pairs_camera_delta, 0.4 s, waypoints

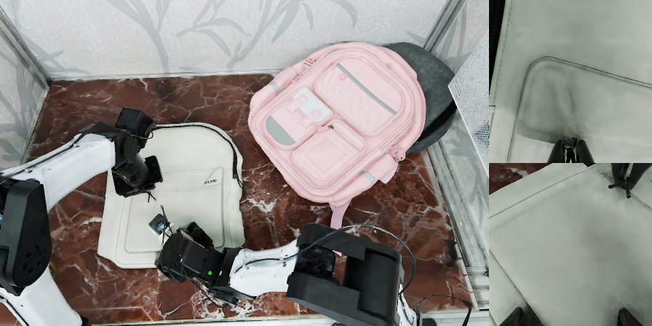R -165 184 771, -59 -11 80, 64 -67 38, 72. L -239 61 830, 2 40 92, 94 -32 11, 9. Camera 789, -2 -48 -87

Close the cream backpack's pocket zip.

R: position x=+5 y=+3 z=+5 rotation rx=-0.3 ry=+1.5 rz=-0.4 grip=-1 | L: position x=-20 y=+0 z=-4 rotation rx=+1.0 ry=-1.5 rz=+2.5 grip=-4
